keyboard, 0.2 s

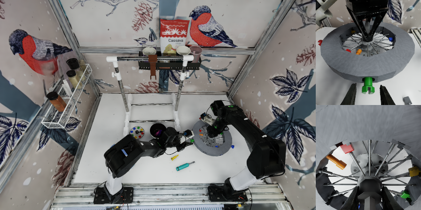R 342 763 396, -1 100 2, 80 -1 60, 32. L 205 780 358, 91 35 22, 23 3 -97, 32. Camera 894, 1 77 63, 100 -1 0

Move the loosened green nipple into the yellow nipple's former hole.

R> x32 L> d2 w1 x1
